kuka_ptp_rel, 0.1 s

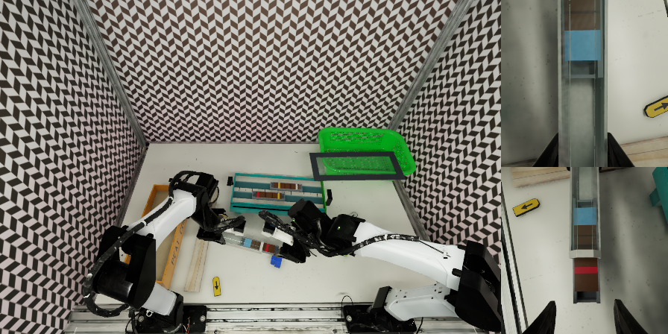R joints 53 76 51 -31 -11 -18, 174 -14 134, 15 55 -82, 96 -27 0, 48. L joints -18 86 57 -59 25 86, 221 161 102, -10 -40 -91, -97 26 -1, 37. Camera -129 80 883, 63 -1 -77, -1 -100 1

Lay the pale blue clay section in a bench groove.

R: PTP_REL {A1 0.21, A2 0.78, A3 -0.04, A4 0.91, A5 0.12, A6 0.21}
R: GRIP(48.3)
L: GRIP(24.9)
